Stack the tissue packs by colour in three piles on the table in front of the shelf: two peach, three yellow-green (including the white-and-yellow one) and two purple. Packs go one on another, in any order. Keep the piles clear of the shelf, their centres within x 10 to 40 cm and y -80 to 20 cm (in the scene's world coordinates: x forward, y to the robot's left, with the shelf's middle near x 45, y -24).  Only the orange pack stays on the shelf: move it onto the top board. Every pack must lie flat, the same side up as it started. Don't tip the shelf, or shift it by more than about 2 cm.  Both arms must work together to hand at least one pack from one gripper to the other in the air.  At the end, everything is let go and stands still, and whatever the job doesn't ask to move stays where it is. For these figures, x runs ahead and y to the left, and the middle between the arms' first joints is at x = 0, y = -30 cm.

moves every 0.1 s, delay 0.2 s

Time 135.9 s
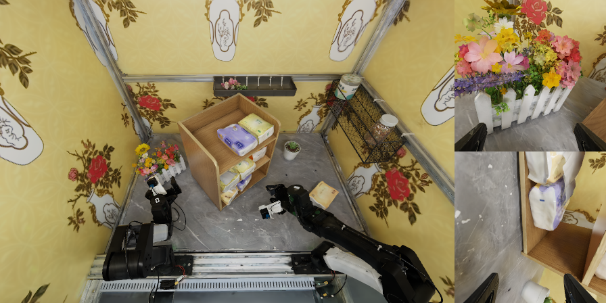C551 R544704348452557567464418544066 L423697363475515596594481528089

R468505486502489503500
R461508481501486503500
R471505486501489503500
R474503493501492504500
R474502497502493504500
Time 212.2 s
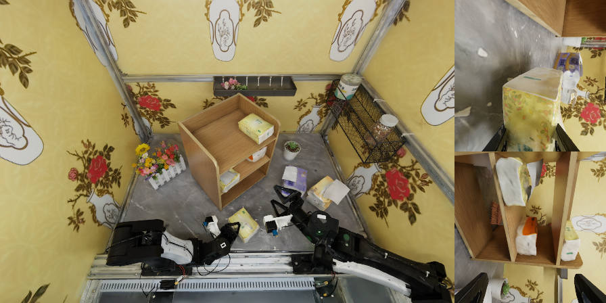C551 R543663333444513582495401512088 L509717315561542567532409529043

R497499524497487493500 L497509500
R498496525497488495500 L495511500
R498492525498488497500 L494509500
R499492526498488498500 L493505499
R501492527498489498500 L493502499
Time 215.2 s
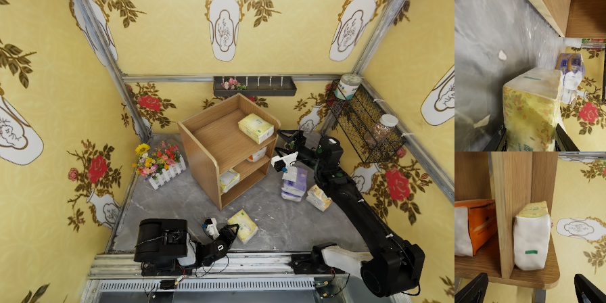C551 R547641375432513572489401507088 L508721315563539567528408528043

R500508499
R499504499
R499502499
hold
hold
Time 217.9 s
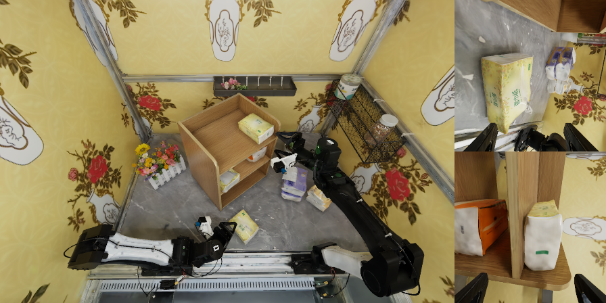C551 R547644375433515573489401510088 L501698308564546561531411534067

L454496519500495511500
L459493516499497509500
L462488515499499506500
L464486513499501504500
L466485512498502504500
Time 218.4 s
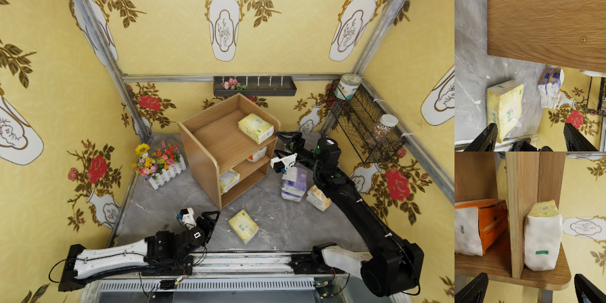C551 R547644375433515573489401510088 L483692318554547570530412536067

L469485509498504503500
L473483507498506502500
L478483505499508500500
L485482502499511499500
L496483498500513498500
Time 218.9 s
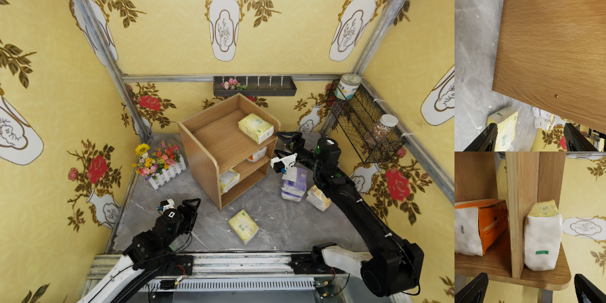C551 R547644375433515573489401510088 L464686328541549577525413542067

L503484496500514498500
L506486496501514498500
L503486499501511498500
L501485500502509498500
L504485500502508498500
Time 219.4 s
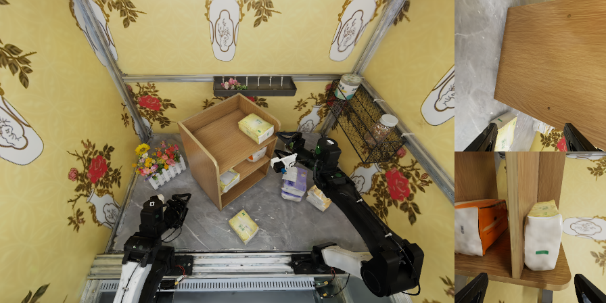C551 R547644375433515573489401510088 L457683331543550576526413543067

L504486499502507498500
L502486500502506498500
L500486501502505498500
L499486502502504498500
L503488500503505498500
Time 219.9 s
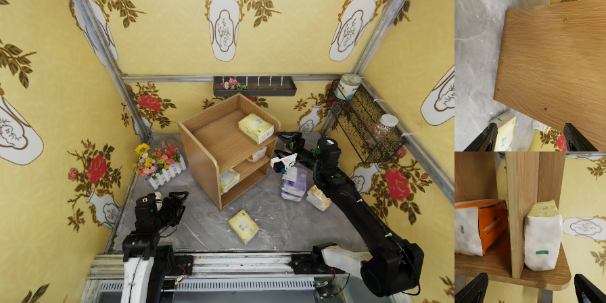C551 R547644375433515573489401510088 L455682332544550575526413542067

L505489499503505498500
L506490498502505498500
L506490499502504498500
L505490499502503498500
L505490499502503498500
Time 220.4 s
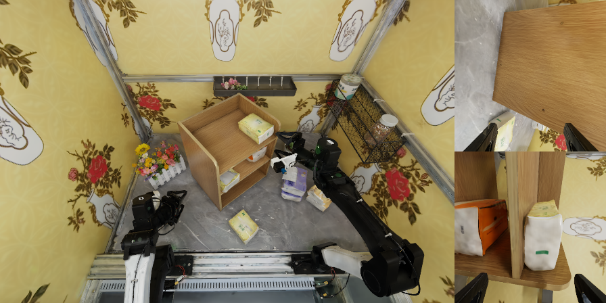C551 R547644375433515573489401510088 L454681332546549574526413541067

L504491500502503498500
L503495500
L501498500
hold
hold
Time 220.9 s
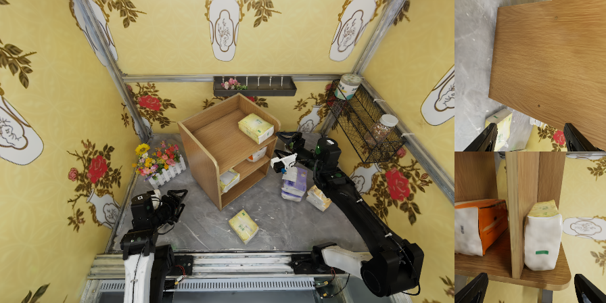C551 R547644375433515573489401510088 L456679332549547574526412539067

hold
R497499499498498498500
R493500499495496496500
R487500507494497494500
R481505516492497493500
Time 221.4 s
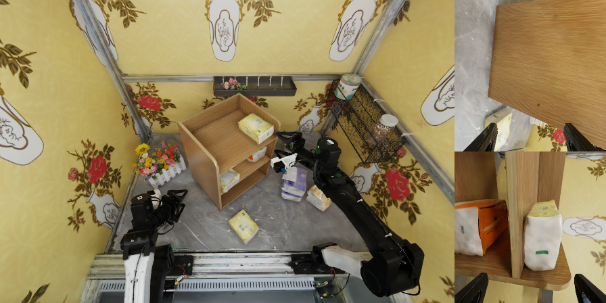C551 R547643374433516572488401510088 L456679332549547574526412539067

R478515525490498492500
R478520529490500492500
R480519528491501493500
R482517525493501494500
R500500500500500500500
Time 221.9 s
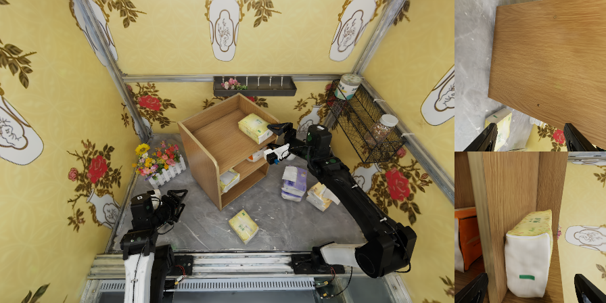C551 R539640380431523569483403515088 L456678332549547574526411539067

R500500500
R502501493
R499499496
R500503500
R500506501
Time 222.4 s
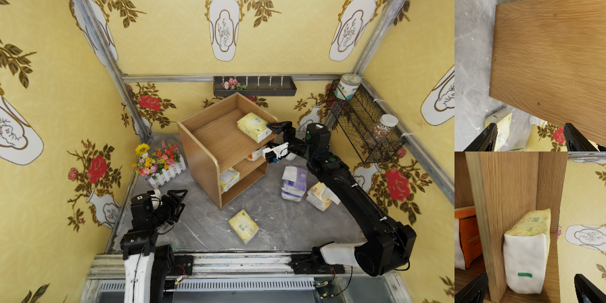C551 R539638380432522570483402514088 L456678332549547574526411539067

R500507501
R500507501
R503510498
R506512495
R507510493
R506503495
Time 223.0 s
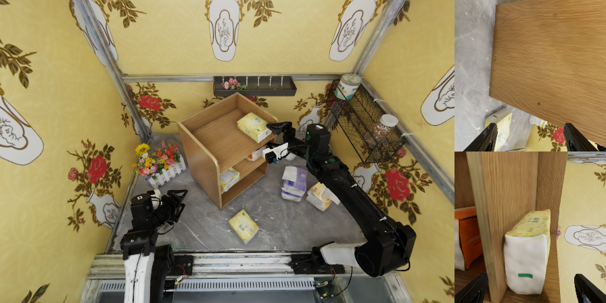C551 R539642380431523569483403516088 L456678332549547574526412539067

R504500497501499500500
R503503499
R504507500500500499500
R505509501
R504506500
